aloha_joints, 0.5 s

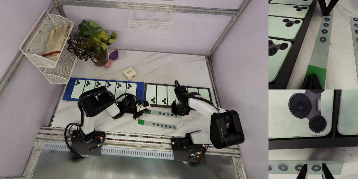R joints 16 79 38 -47 0 20, 192 -244 19, 2 1 -100, -6 -100 -1, 21. L joints -50 110 28 50 25 16, 196 -46 14, 16 -86 -48, -98 -18 -2, 2. Camera -158 34 919, 49 1 -87, 7 -100 2
[-0.878, 1.923, 0.487, 0.873, 0.441, 0.285, 0.02, 0.280, 1.381, 0.663, -0.820, 0.005, 0.351, 0.22]

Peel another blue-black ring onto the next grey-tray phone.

[-0.876, 1.927, 0.485, 0.842, 0.444, 0.284, 0.02, 0.280, 1.396, 0.645, -0.814, 0.005, 0.351, 0.20]
